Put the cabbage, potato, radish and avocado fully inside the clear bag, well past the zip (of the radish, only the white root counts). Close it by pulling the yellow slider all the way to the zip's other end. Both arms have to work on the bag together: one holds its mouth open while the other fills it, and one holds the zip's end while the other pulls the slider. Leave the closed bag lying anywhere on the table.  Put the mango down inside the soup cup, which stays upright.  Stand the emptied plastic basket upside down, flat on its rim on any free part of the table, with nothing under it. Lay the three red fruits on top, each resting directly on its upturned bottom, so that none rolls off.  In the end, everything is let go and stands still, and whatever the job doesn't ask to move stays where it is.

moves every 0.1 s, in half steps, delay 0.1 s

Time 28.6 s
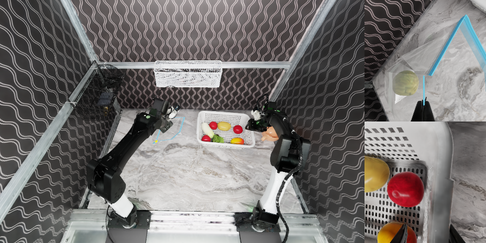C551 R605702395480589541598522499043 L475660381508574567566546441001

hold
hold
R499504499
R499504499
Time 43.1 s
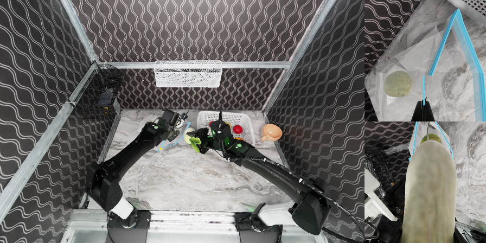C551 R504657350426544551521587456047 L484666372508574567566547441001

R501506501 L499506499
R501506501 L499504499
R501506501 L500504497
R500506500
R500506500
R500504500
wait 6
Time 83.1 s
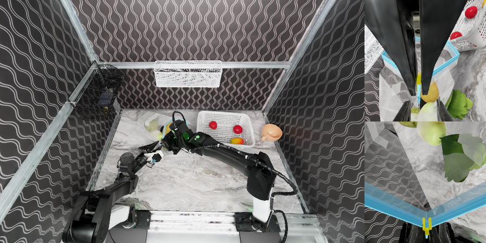C551 R470673351429562535548578460007 L468676352564504577546578457029

L500494500
L500494500501500499471
L500496500501500499471
L500498500500500500489
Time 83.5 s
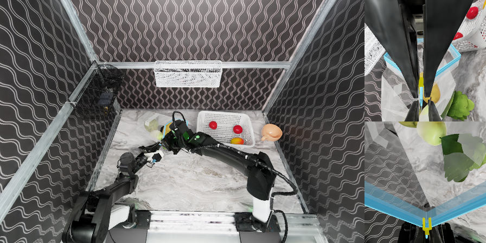C551 R470673351429562535548578460007 L468675352564503577546578458006

hold
hold
hold
hold
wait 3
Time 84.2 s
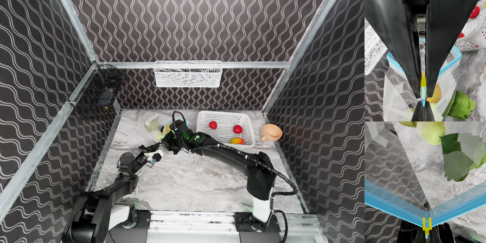C551 R470673351429562535548578460007 L468675352563503577547578459001

R517498519
R536498540
R554496556
R569496573
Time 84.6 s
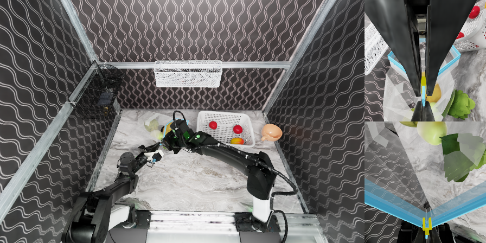C551 R471673352427561532548578460007 L468674353563503577547578459001

R585496590 L497506497
R600498607505510493494 L499508496
R612500623508516490494 L496512496
R612502623506516489494 L493514495
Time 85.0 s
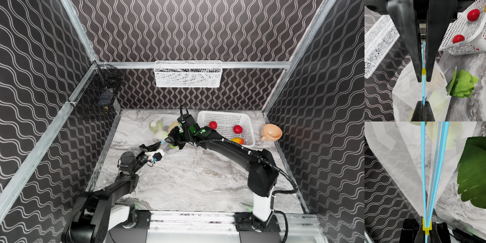C551 R478672358424559528547579461007 L470673353565502576546578459001

R591500606505512490494 L493518498
R582504599503510492494 L490520501494496503499
R580506594502510493494 L492524500494496503499
R582506593502510493494 L494524500493496501499
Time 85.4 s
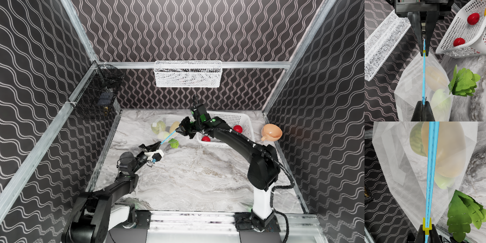C551 R491671373426560530548579461007 L469672352566500575547579459001

R582504590502510493494 L496522501493496501499
R582500590500510494494 L496518504494496503499
R577498584502510496494 L496518504494496503499
R573496580500508497494 L497516503494496503499
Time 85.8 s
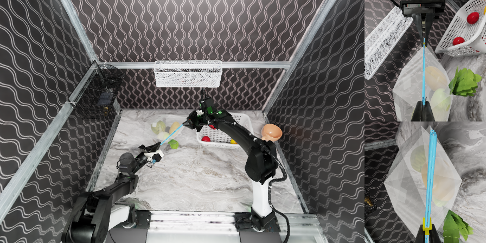C551 R501672385427560531548579461007 L469673352565500576547578459001

R563496567500508497494 L497514503494498503499
R555494558500508497494 L499512501
R549496548499508499494 L500512500
R545494546499506499494 L500510500
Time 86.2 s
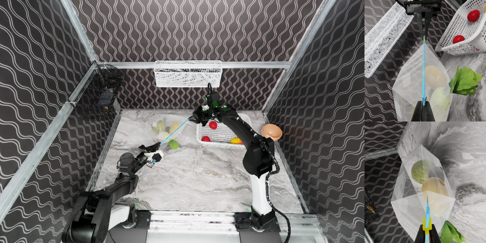C551 R508672393428561533549578461007 L469674352564501577547578459001

R534494534 L501508499
R524494524 L501506499
R519494515 L503504497
R520492517 L503502497
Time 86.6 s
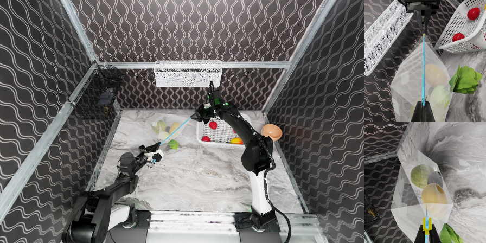C551 R510672395428562532549578460007 L468674352564502577547578459001

R519492518 L503502497
R519492518 L503502497
R518490516501506501494
R518490516501506501494
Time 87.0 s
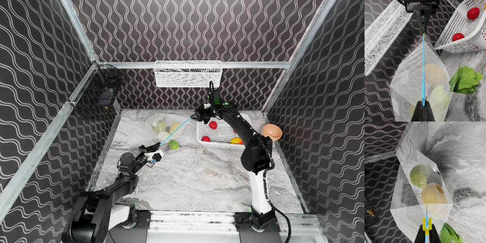C551 R510672395429563532550577460007 L468674352564503577547578459001

R518490516503506503494
R516490515503506503494
R516492515503506503494
R515492513504506502494
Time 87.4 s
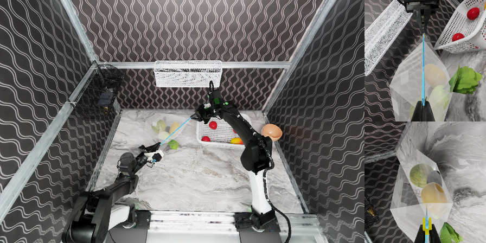C551 R510672395428562531549577460007 L468674352564503577547578459001

R515492513504506502494
R515492513504506502494
R515492513504506502494
R515492513504506502494
R513492515504506502494
R513492515504506502494
R513492515504506502494
R513492515504506502494
R509494510504506502494
R505496506504506502494
R501498501504506502494
R497496497504506502494
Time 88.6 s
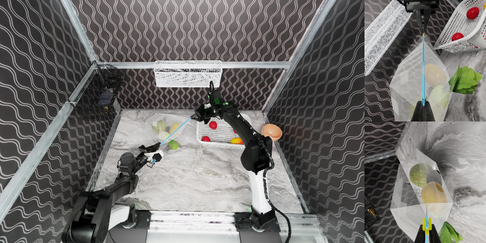C551 R510673395428562530549577459007 L468675352564504577547578458001

R496486498506506500524 L501494499
R496476498510506499524 L501488499
R496474498510504499519 L503486500506502497499
R478478482504496502500 L504474502510502496499
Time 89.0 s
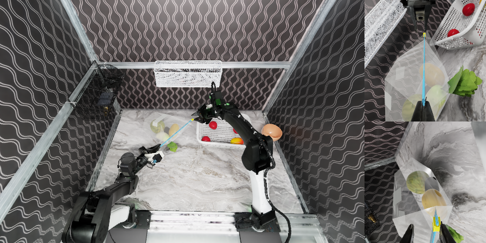C551 R515674399431563536547577457029 L468679352563508577545577455001

R459490464499490501500 L504464504514502495499
R454498458496488501500 L504462504514502495499
R476482449494488503500 L504462504514502495499
R511466447494492503500 L503466503512500495499
